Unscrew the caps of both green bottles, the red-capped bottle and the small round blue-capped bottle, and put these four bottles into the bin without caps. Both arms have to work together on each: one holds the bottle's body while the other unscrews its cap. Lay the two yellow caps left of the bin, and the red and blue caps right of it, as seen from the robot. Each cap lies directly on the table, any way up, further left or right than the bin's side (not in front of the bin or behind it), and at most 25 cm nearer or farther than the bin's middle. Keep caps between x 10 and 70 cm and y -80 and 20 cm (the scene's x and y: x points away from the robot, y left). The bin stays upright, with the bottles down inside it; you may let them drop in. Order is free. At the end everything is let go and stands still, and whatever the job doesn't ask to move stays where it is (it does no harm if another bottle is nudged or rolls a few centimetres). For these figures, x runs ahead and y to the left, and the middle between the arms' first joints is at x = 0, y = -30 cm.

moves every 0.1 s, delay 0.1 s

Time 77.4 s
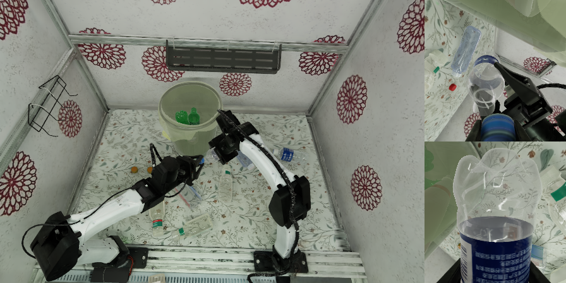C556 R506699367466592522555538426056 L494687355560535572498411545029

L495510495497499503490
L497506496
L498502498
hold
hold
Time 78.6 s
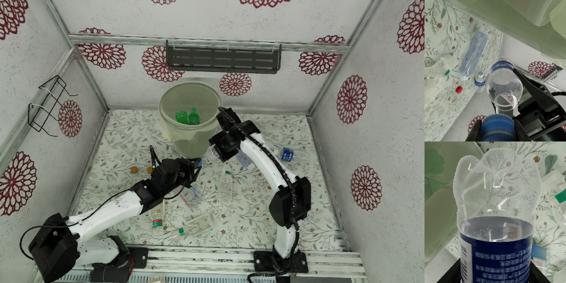C556 R507691369466589530554544428056 L492690354558539572500412548029

R522402516525510510490 L530506505503510520490
R508408523526508514490 L550511508506519533490
R496417529526506516490 L560516510508526542490
R477430540526502520490 L561525508510533548490
R463437548526498523490 L558533506511538551490
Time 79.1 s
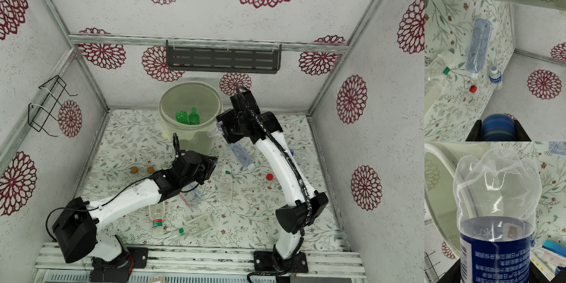C556 R509658378457569559540573444056 L513691356559553562538415536029

R449456555523493523490 L551539504511541549490
R441472556519490523490 L547542501511544547490
R446483546514489520490 L539541499510545543490
R453485533512489518490 L534538498509545539490
R467480517510491514490 L525534497509543536490
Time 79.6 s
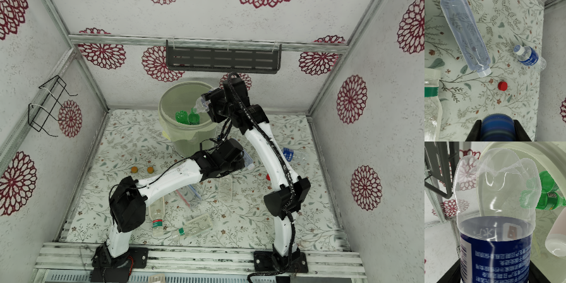C556 R491655400440546566526589461056 L538700360553573544584447487029

R478475507509493511490 L519531496509542533490
R487474502507495509535 L510532493507537530490
R492477501506496507535 L504534492506533527490
R493484500504497505525 L498540491504526522490
R495489501503498504500 L497543493502520518490
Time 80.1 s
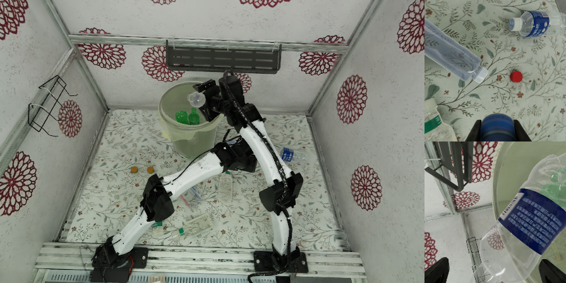C556 R488651401436539566522592466090 L545706360547581536583473451029

R495490501503498504500 L497547495500513512490
R495492501503498503500 L499552497499508508490
R496493501502498503500 L500555499499505505490
R497496501 L505547501500504502490
R498498501 L509537505502503498490
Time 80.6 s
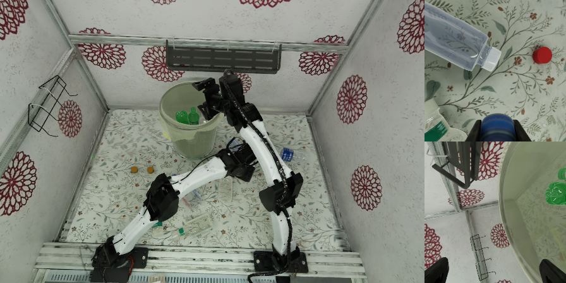C556 R487649402433536565520593469090 L542724358539587530581483444029

L511535506502503497490
L509537505501502498490
L508535504
L507530503
L504527502
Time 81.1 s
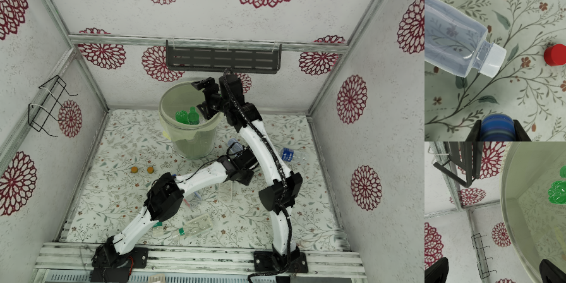C556 R487648402433535565519593469090 L544732359542585531580482443029

L503522501
L502518500
L502517500499502501526
L500518499499502502526
L500518499498502502518
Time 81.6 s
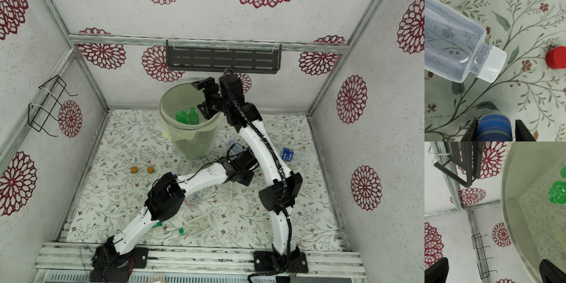C556 R487648402433535565519593469090 L545733359543584532580481442053

L500518498498502502500
L500516499498501502500
L499511499
L497510498
L496509498498500503500
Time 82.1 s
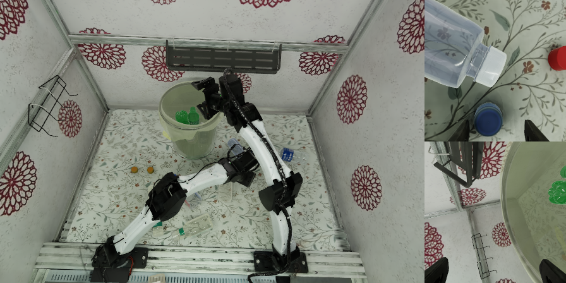C556 R487648402433535565519593469090 L546735360544584532579482441053

L496509497498500503500
L496508497498500503500
L495508497498500503500
L495508497498500502500
L496507497
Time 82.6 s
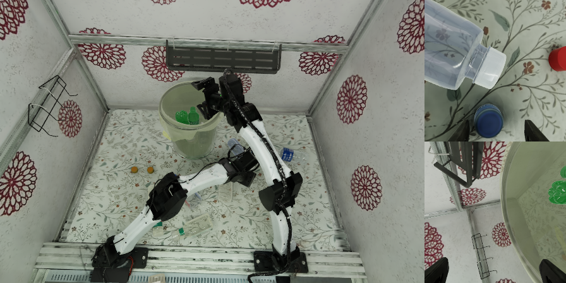C556 R487648402433535565519593469090 L546735360543584532579482441053

L496507497
L496507497
L496507497
L496507497
L497506497
L497506497
L497506497
L497506497
L497506497
L497506497
L497506497
L497506497
R504496494 L497494497
R508491488 L496482497
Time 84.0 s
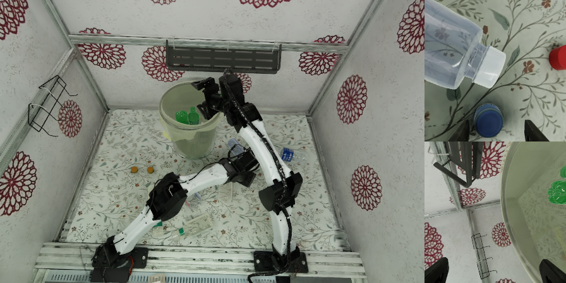C556 R487648402433536565519593469090 L546736360543584532579482441053

R514484480 L497464497
R519474471 L499445498
R522461463503500501500 L503426502502499496500
R524455461504500502500 L505411504505499493500
R522462465504500501500 L498412499505499493500
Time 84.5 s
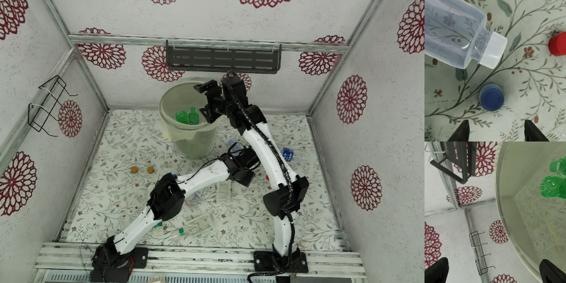C556 R491644394433537565520592467090 L543726357538589527579484441053

R520473471 L489420494504499495500
R514488482 L482429489504499495500
R510496489 L481423488506499492500
R507499493 L490424494508499489500
R506498493 L499430501510499487500
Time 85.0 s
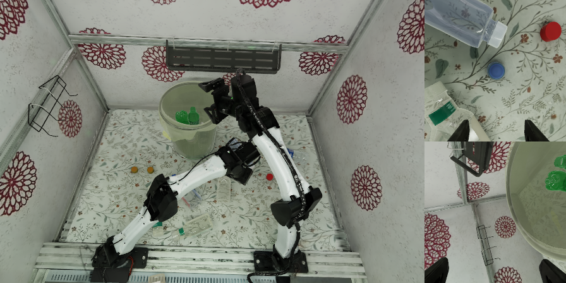C556 R494638388433536565519593468090 L535716352532592523580487442053

R506495493 L506443506510499487500
R505494493 L507453506508499489500
R505492494 L508453507509499488500
R504491494 L509451507509499488500
R502494496 L509452507509499488500
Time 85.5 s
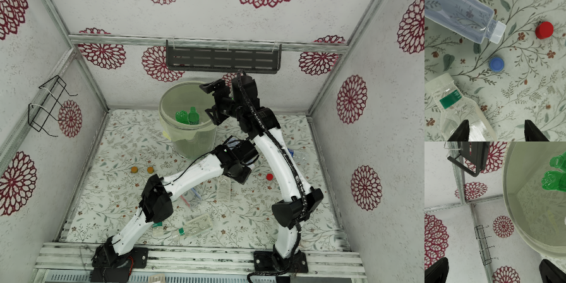C556 R495637387433536565520593469090 L535712352534591524580486442053

R500498499 L508458507508499489500
R499502501 L506470505506499492500
R499503502 L504485504503500496500
R499503502 L502498502
R499503502 L500505501
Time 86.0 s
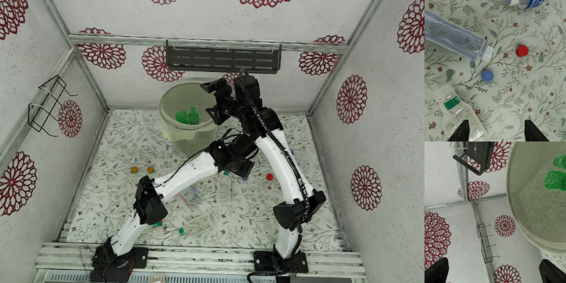C556 R496636386433535565520593470090 L538699353544584531578481441053

R499503502 L499510500
R499503502 L498512500498500503500
R499503502 L498511499498500503500
R499503502 L498511499498500503500
R499503502 L499511499499500503500
R499503502 L499510500
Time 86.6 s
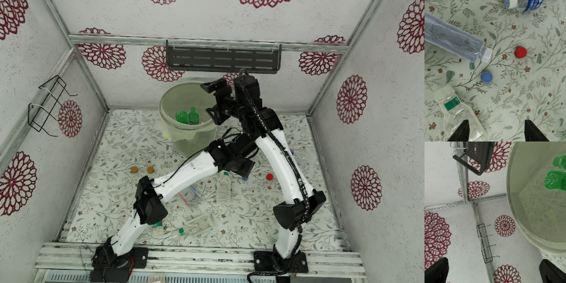C556 R496636386433535565520593470090 L537699353543585531579481441053

R499503502 L499506500
R499502502 L498503500
R499502502 L499502500
R499502502 L499502500
R499502501 L499502500
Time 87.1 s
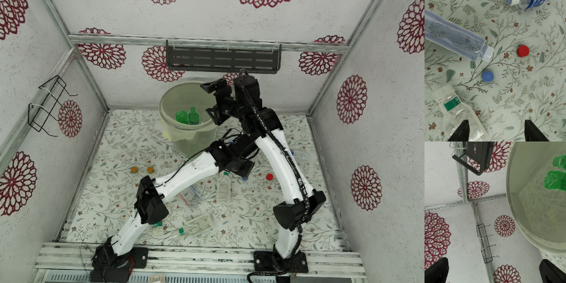C556 R496636386433536565520593470090 L537700353542585531579482441053

R499502501 L499502500
L499502500
hold
hold
hold
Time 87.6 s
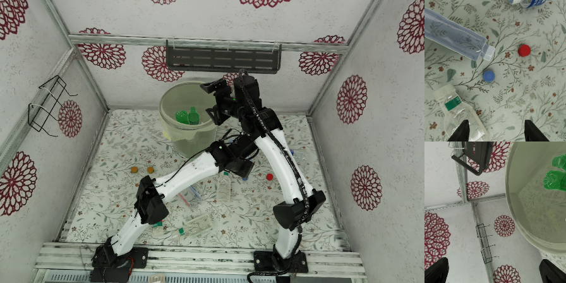C556 R496637386433536565520593469090 L537701353542586531579482441053

hold
hold
hold
hold
hold
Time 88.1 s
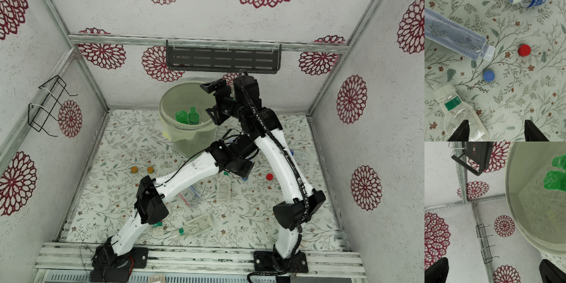C556 R495637386433536565520593470090 L537701353542586531579482441053

hold
hold
hold
hold
hold
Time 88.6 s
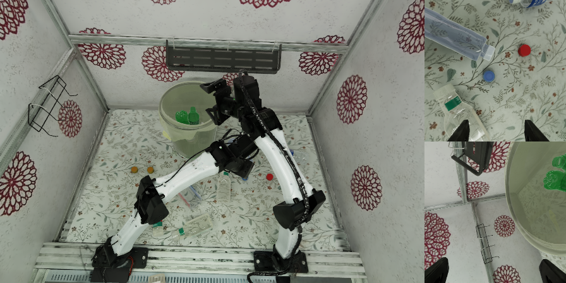C556 R495637386433536565520593470090 L537701353542586531579482441053

done
